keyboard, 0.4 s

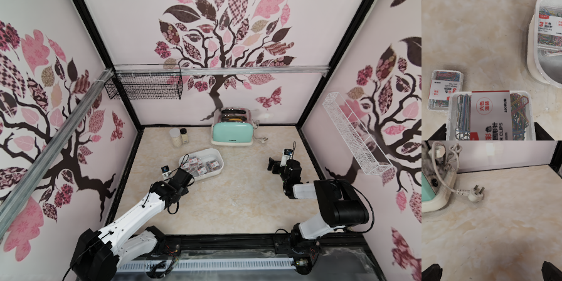R 367 795 524, 7 39 92, 99 5 -9, 93. L -187 770 348, -21 84 51, 91 -2 42, 68. Camera 886, -1 76 65, 100 1 0

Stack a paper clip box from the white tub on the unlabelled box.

L> a20 f36 s31 i3 e1 j1 x11
